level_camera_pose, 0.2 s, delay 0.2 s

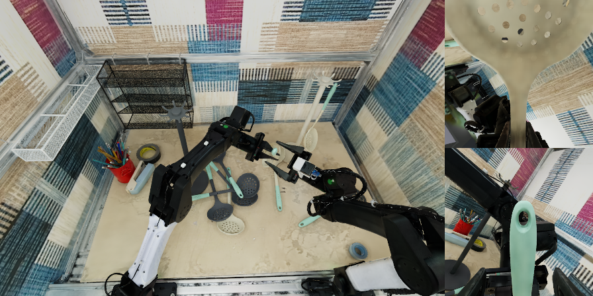R 156 500 378, -86 -28 42, 51 -55 67, 64. L 178 579 429, 90 36 -23, 41 -54 74, 14. Camera 795, -1 78 63, 100 1 0
R539625345414472542551445567064 L544645357590536477541446574014

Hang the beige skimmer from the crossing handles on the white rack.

R539625346414471543551445566000 L544644357590536477541446573000
